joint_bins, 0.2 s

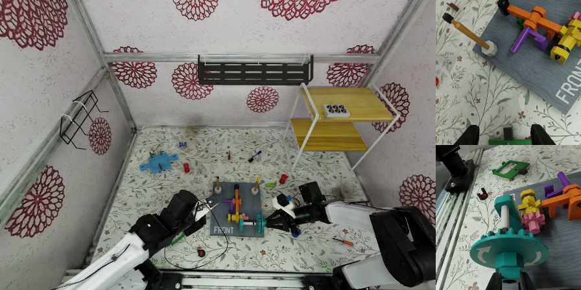R joints 14 89 29 -14 -67 -51, 192 -101 81, -9 92 -39, 95 -3 -31, 18. L joints -39 50 33 -33 -5 25, 210 154 139, 56 -34 -75, -78 -52 -35, 44. Camera -74 76 833, 65 2 -76, 2 -100 -1

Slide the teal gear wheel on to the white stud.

128 128 128 128 128 128 0 128 128 128 128 128 128 118
